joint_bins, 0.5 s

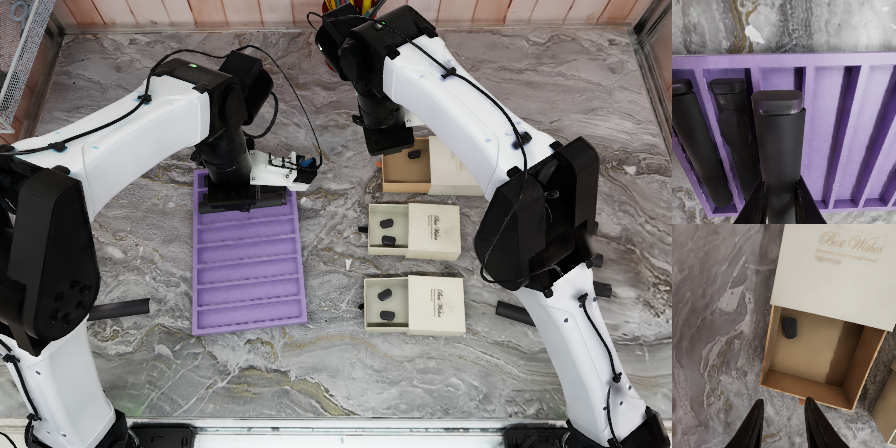R joints 33 145 140 -80 15 113, 447 -68 72, 20 -18 -96, -97 -17 -17, 31. L joints -22 118 89 -63 1 62, 354 159 48, -2 1 -100, -99 -10 2, 20. Camera 29 8 693, 40 1 -92, 0 -100 -1

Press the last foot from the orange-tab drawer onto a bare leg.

121 96 53 179 135 97 57 126 129 124 133 128 126 0
